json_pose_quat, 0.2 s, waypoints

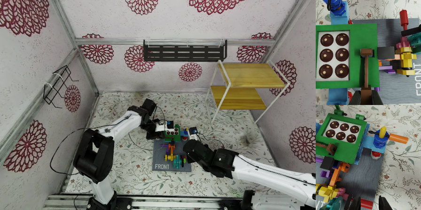R 233 -73 151, 66 15 -73, 23 -97 1, 25. L 306 66 127, -3 -56 -82, -100 6 -1, 10. Camera -74 76 833, 65 2 -76, 2 -100 -1
{"right": {"position": [0.233, -0.073, 0.151], "rotation": [0.039, -0.925, -0.109, -0.362], "gripper": 0.025}, "left": {"position": [0.306, 0.066, 0.127], "rotation": [0.213, 0.652, -0.698, 0.206], "gripper": 0.010}}

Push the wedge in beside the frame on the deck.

{"right": {"gripper": 0.024}, "left": {"position": [0.305, 0.067, 0.128], "rotation": [0.214, 0.657, -0.695, 0.201], "gripper": 0.000}}
